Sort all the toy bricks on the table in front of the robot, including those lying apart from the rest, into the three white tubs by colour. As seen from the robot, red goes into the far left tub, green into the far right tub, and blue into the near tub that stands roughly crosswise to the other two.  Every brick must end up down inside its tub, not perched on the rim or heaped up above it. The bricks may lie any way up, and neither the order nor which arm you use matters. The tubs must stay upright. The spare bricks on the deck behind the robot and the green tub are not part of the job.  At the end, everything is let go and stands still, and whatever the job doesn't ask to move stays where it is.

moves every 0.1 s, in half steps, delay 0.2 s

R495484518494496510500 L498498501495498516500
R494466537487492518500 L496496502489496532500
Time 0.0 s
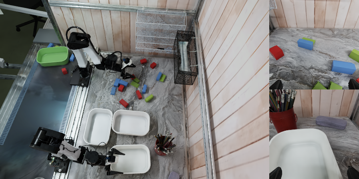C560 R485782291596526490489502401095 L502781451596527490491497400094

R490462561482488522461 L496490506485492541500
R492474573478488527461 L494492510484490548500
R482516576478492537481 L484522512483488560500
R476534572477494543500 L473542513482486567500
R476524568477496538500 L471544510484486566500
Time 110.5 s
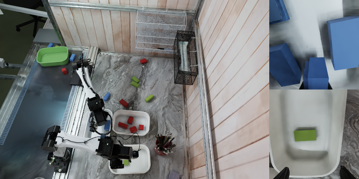C560 R481776295521598496502496400073 L444800364499600502406498534023

L501506484
L499502485
L501498484496498497514
L501500484496498497511
L501500484496498497508
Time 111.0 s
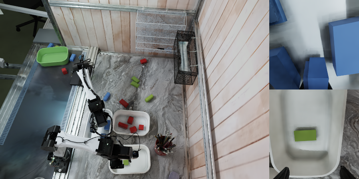C560 R481776295521598496502496400073 L444802364498600503406497534024

L501500484
L500498487
L500498491
L500498496
hold
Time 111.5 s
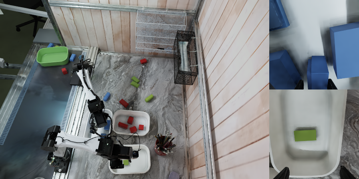C560 R481776295521598496502496400073 L444802362499600502406498534034

hold
hold
R502498521499494498506 L502472504494500496500
R501494542499490498506 L503442505488500493500
R501492547498490496500 L504428507485500492500
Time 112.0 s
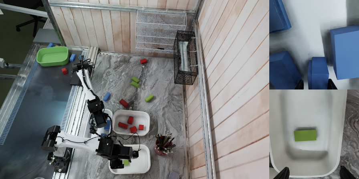C560 R481776295521598496502496400074 L444802362499600501406499533034

R498492563498488496500 L504408522481490489500
R495492572498488496500 L507400537481480489500
R496492582498486496500 L509410558484470490500
R498492586498486496500 L513420567486466489500
R497492584498488496500 L518436581489462492500
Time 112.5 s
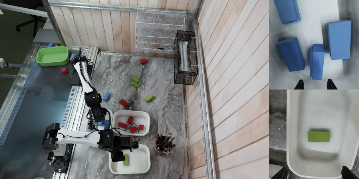C560 R481776306521598499513496401078 L444790364504600493405506529034

R498492581498490496500 L522446585491460491500
R500492580500490496500 L522456590494460492500
R502492581500490496500 L520462590494460492500
R507492581500488496500 L521468592495462494500
R510492584500488496500 L520472595495462494500
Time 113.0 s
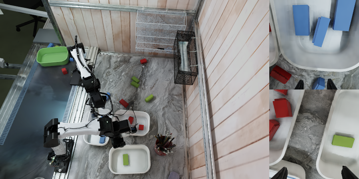C560 R480776325522598501525496403078 L446780378510599489401511507034

R510496584499488498500 L518478596496462493500
R509498585500488500500 L515482598497462495500
R506498584500488500500 L515486598499462494500
R501500584500488500500 L516490599500462496500
R499500583500488500500 L514494600500464496500
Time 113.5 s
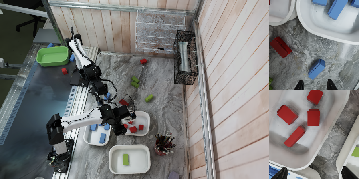C560 R481775343523597505537496407078 L449775395516598489402514483034

R500500585500488500500 L512496601500464496500
R501500584500488500500 L509496600500464496500
R501500584500488500500 L509498598501464497500
R500500585500486500500 L509500598501466497500
R498500586501486502500 L509502598501466497500
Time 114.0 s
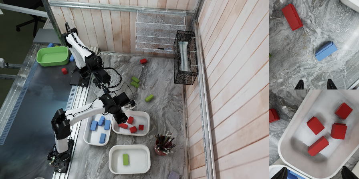C560 R481775361523597509548497412078 L453774413520598493410515459034

R498502586501486502500 L507502599501466497500
R496502587501486502500 L506502598501468497500
R493510586502486504500 L505502596500470500500
R493514586500484504500 L502504595500472500500
R493528580497484508500 L501506589498474501500
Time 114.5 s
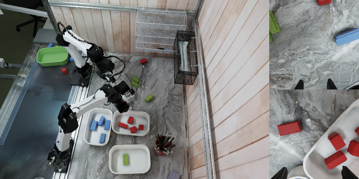C560 R482775379523596513558497418078 L457774432523597497424516437034

R491542576496484511500 L499508583496478502500
R489562559491484513500 L498508572496482502500
R487568542489484514500 L495506558496488500500
R487566529489484514500 L495506545496492500500
R488546517492486511500 L494504528
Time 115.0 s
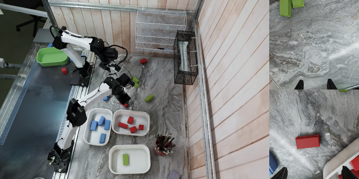C560 R482782394519597514565499424078 L459774450523597502441516421034

R489536514494488510500 L495506521496500500500
R490530512495488507500 L495506518
R490530512495490507500 L495506518
R487532506493490508500 L496506515
R489530505495492507500 L496508511
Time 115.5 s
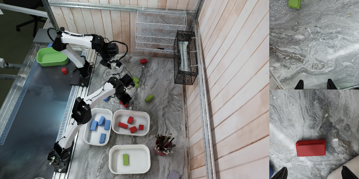C560 R482790397513599511570499428078 L460774457523597502446514417034

R489526505495494507500 L496508511
R489520505496494506500 L496508506
R489522505496496506500 L497508504
R488524504495496507500 L497508499
R490524503495496507500 L497508499
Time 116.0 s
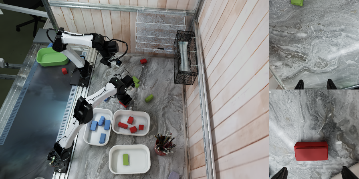C560 R482794397510599509571499430078 L460774459522597502446514417034

R490520503496496506500 L497506499
R490514503496496506500 L497506499
R490508503497496504500
R490508503
R489510501497496504500
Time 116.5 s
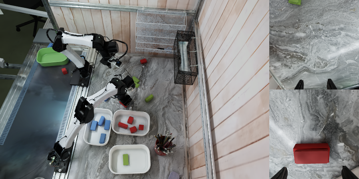C560 R482796397509599508572499430078 L459775459521598501444513418034

R489510501498496505500
R489510501
R492510502
R494506501
hold
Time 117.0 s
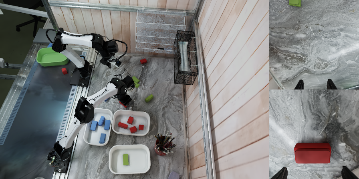C560 R481797397507599507573500431078 L459775459523597500444513418034

R501496502
R503494501
R503494501
R503496501
hold
hold
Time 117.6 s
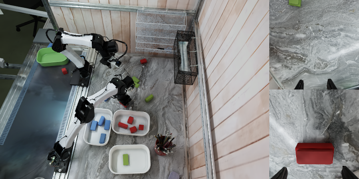C560 R480797397506600507573500432078 L459775459523597500444513418034

R503506505
R505514511
R505526511
R502538508
R500538504
R500536504
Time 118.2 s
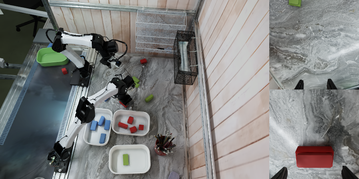C560 R481798398507599508573500432078 L459775459523597500444513418034

R499538503
R499538503
R499536503
R499536503
R499538503
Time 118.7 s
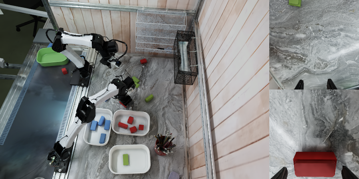C560 R482802399507599508573500432078 L459775459523597500444513418034

R498534501
R496528502
R496522500
R496518500
R497520499
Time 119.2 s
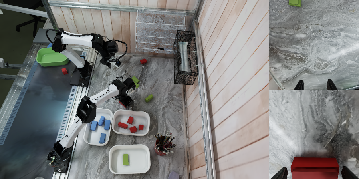C560 R482805399507599508573500432078 L459775459523597500444513418034

R496520497
R497516499
R497512499
R498504501
hold
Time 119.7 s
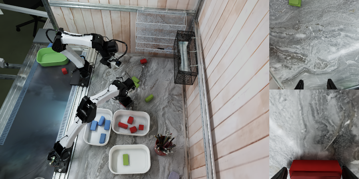C560 R482807399506600507573500432078 L459775459523597500444513418034

hold
hold
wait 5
R502498499499500498469
R500498500499500498470
R500496500500500500485
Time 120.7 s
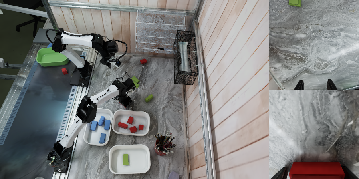C560 R481807399506600507573500432071 L459775459523597500444513418034

R500498500500500500486
R500496500500500500486
R500496500500500500486
R502460499507500492490
R504422498513500487490
R510388493518488478490
R527360496522478467490
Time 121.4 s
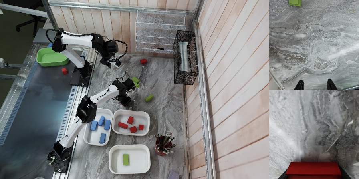C560 R481807399506600507573500432063 L459775459523597500444513418034

R541360489520470463490
R547378479514466462490
R556406461507466465490
R559422448501466466490
R565430443497464468490
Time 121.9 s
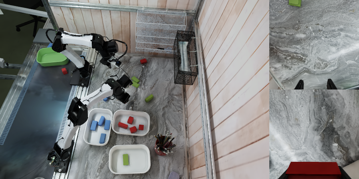C560 R482787396518597518581496442063 L459775459523597500444513418034

R566432440497464466490
R568438439495462467490
R566446436491462469490
R570452434490462471490
R569458432488462472490
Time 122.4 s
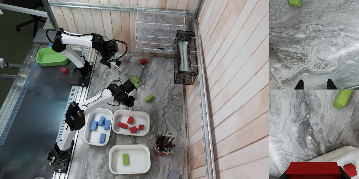C560 R492779384527594520589483458063 L459775459523597500444513418034

R567472433486462476490
R565480437485462478490
R557504449483462484490
R554526460481462489490
R543556474480460496490
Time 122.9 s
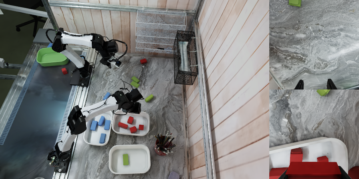C560 R502778370531594517594473478063 L459775459523597500444513418034

R534572483480462501490
R525570488484466504490
R524540495488476499490
R525526497492480497490
R523520497494482496490
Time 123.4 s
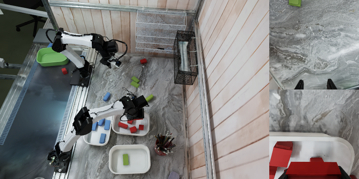C560 R506790364524596512597476501063 L459775459523597500444513418034

R521520496495484498490
R515526495496488500490
R515524495496492500490
R515520495496494502490
R515516495
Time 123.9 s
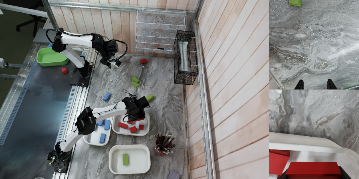C560 R507795365522597510597477510063 L459775459523597500444513418034

R514516493
R509518491496498502490
R509518491
R510518493
R512514492
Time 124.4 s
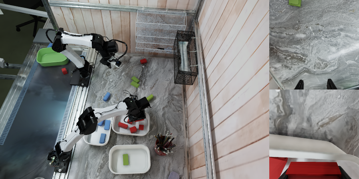C560 R508797365521597510597478512063 L459775459523597500444513418034

R512508492498498501514
R512506492499498498510
R512504492499498498507
R510504493
R510504493
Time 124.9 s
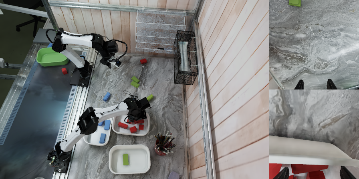C560 R508799365520598509597479512073 L459775459523597500444513418034

R507504496
R504502500
hold
R504498503
hold
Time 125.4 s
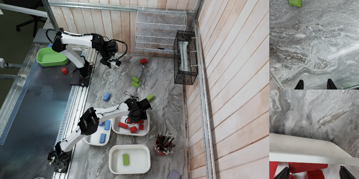C560 R509799364520598509597479513073 L459775459523597500444513418034

hold
hold
hold
hold
R500470500502500495500 L513496505503490492540
R500440500505500488500 L526494512505480482540
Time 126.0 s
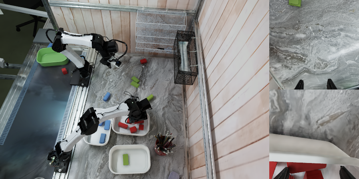C560 R509799364520597509597478513073 L459775459523597500444513418034

R500426500508500485500 L532492511505476479537
R500398504518506478500 L547490514505470473518
R500378509527512473500 L562490516505468469509
R499388512528512475500 L559492515503470470500
R501394529533514477516 L567492518503468465500
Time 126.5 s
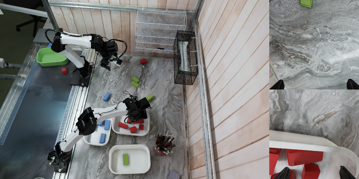C560 R509793364525596512596473512072 L462775461529595505454519413090

R497404544537516480516 L574490519504464458500
R490424565539518488508 L585496523502460454500
R485432583540518491500 L589500527502456450500
R484446602541516493500 L593502530498454447500
R481454605540516496500 L596508531498454445500
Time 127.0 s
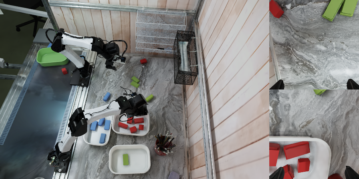C560 R510779369538590523592462498088 L470777465542589515477527407090

R484458602541518497500 L596508531497456444500
R486464598540518500500 L598506532495456440500
R488470597541518502500 L596500533493458436500
R489476599539518503500 L597496534492460435500
R491480603538518506500 L596492533492462430500
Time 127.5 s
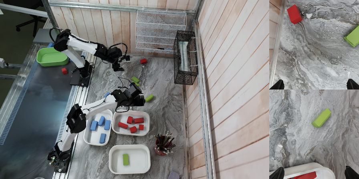C560 R506776387541584536591462484088 L481786470555579528507529404090

R492484606538518506500 L597490534491464428500
R494480606540516505500 L593488534492470435500
R494474606540516505500 L594482536494476443500
R494470606540516505500 L589474532497484453500
R495468607540516505500 L580474527499490462500
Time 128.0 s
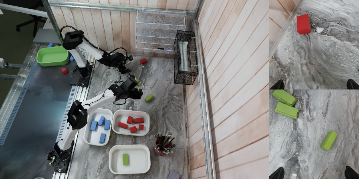C560 R503777404541579545590470470088 L492796475566566537531521407090

R492478606538516506500 L573470522500494469500
R492486605538516508500 L571468518499498471500
R494504597534516510500 L563468514500500473500
R496516587530516512500 L556474510500500478500
R499532570527516514500 L546472504501502479500
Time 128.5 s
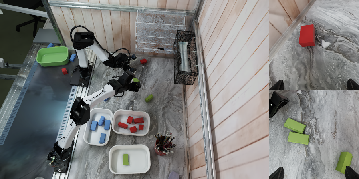C560 R500778422542573554589481458088 L500799480569560541539516409090

R502536555523516515500 L542468499502502481500
R503530543521514512500 L536466500500502482500
R504508536521510507500 L533468499501502484500
R503498532523508502500 L533468499501502484500
R502494530524506499500 L533470499501502484500
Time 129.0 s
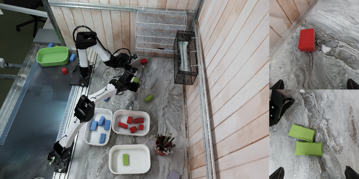C560 R499791431539574555586493449088 L502800481570558541540515410090

R498502528521504498500 L529474499502502486500
R495504522518502500500 L518482500502502490500
R498498523517500498500 L508492498
R498496523516500496500 L504496498
R496496520514500497500
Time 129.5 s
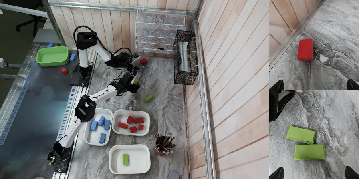C560 R500795432540571558584498445088 L506796481574553541540513409090

R495502518513500498500
R495502518511498499500
R495502518510498497500
R495500516510498497500
R494500514508498498500
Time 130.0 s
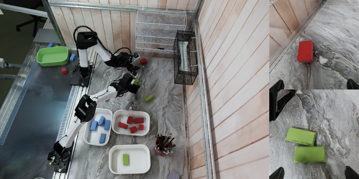C560 R500796433541569559583498445088 L507796481575552541540513409090

R494498514509498500500
R495494516508498498500
R495494516508498498500
R495494516508498498500
R495496513507500501500
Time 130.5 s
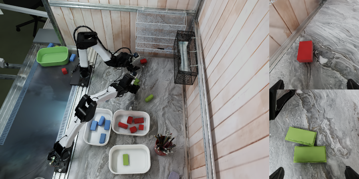C560 R500797433541569560583499445088 L507796481575552541540513409090

R495498509
R498498505
hold
hold
hold
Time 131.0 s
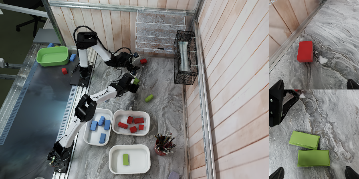C560 R500796435541567562583500445088 L507796481575552541540513409090

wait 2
R503508505499498498500 L499500503
R504516512
R507518514 L513508509
R509510518 L529518517
R512494519504498496500 L540526523
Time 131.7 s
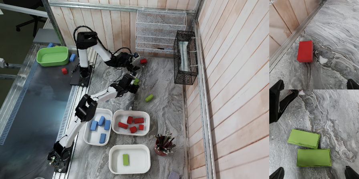C560 R499800435540568562583501445088 L507796481575553540540513409090

R513484518505498493500 L543524523
R512476516505498493500 L532508515499502494500
R512480516505498493500 L533500513500504491500
R512482516504498494500 L531498514500502491500
R512484516504498496500 L534502514501502493500
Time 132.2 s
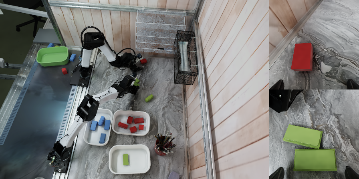C560 R500805436539569561584501445088 L512802485573556540540514409090

R509482513504498496500 L526500512501502493500
R508486512 L521498510501502493500
R509490513 L518498509501500493500
R512494514 L521498510
R512494514 L521496510
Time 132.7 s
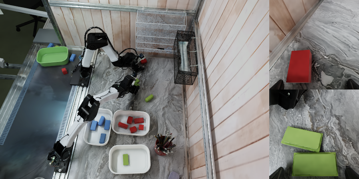C560 R501806437539568562584501445088 L517805487573555540539514409090

R509496513 L519496511
R509500513 L519498511
R505500511 L513498509
R504500507 L508496507
L503496505
